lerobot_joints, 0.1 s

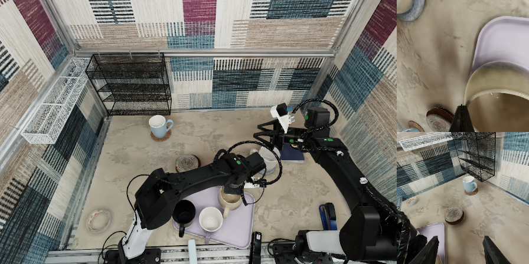R joints -2 76 63 -19 -62 -18, 349 -166 294, 42 87 -26, 86 -47 -19, 54. L joints -63 117 100 -59 -15 38, 242 -75 105, 31 -8 -95, -94 14 -32, 0. Camera -120 60 883, 63 -1 -78, -3 -100 -1
{"right_j1.pos": -1.5, "right_j2.pos": 76.4, "right_j3.pos": 63.2, "right_j4.pos": -18.7, "right_j5.pos": -62.1, "right_j6.pos": -18.5, "right_grip.pos": 58, "left_j1.pos": -63.0, "left_j2.pos": 117.5, "left_j3.pos": 100.0, "left_j4.pos": -59.2, "left_j5.pos": -14.8, "left_j6.pos": 37.8, "left_grip.pos": 0}

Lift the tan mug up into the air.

{"right_j1.pos": -1.5, "right_j2.pos": 76.6, "right_j3.pos": 63.2, "right_j4.pos": -18.7, "right_j5.pos": -61.8, "right_j6.pos": -18.3, "right_grip.pos": 59, "left_j1.pos": -63.0, "left_j2.pos": 120.1, "left_j3.pos": 99.2, "left_j4.pos": -57.5, "left_j5.pos": -15.2, "left_j6.pos": 38.5, "left_grip.pos": 0}
